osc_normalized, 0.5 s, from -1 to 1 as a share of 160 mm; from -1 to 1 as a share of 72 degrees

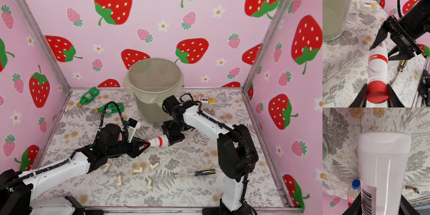R 305 -70 106, 1 31 -95, -91 -39 -14, 50. L 256 30 157, 40 -78 -48, -63 -62 47, 29. Camera -146 -43 875, 64 0 -76, -1 -100 -1

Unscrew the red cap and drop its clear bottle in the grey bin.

[-0.004, 0.009, 0.001, 0.002, 0.000, 0.000, 0.20, -0.069, 0.125, 0.077, 0.009, -0.003, -0.005, 0.64]
